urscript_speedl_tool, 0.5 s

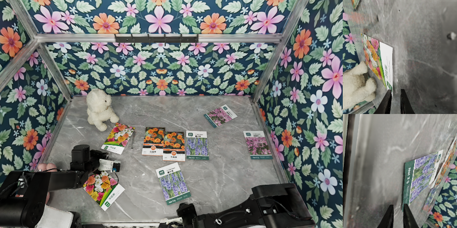R 48 858 212, -21 71 67, -28 -70 65, 16. L -313 858 443, 23 66 72, -19 76 -63, 15. Camera 885, 0 77 63, 100 0 0

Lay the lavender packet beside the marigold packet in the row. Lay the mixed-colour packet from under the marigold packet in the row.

speedl(in_tool([0.002, 0.004, 0.038, 0.00, 0.00, -0.01]), a=5) # right
rq_move(214) # right
speedl(in_tool([-0.005, 0.003, 0.040, 0.01, -0.01, -0.01]), a=5) # left
rq_move(213) # left
